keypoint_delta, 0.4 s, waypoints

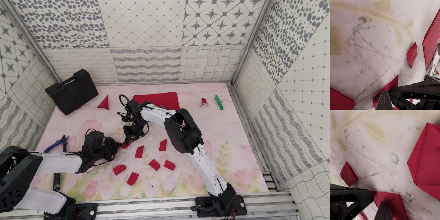R -194 779 401, -54 77 -35, 66 64 39, 0. L -226 776 385, 42 67 62, 37 -74 55, 0. Camera 794, 0 79 62, 100 0 0

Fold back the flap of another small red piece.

R501496501504506503505505503 L501477500507490507495513489
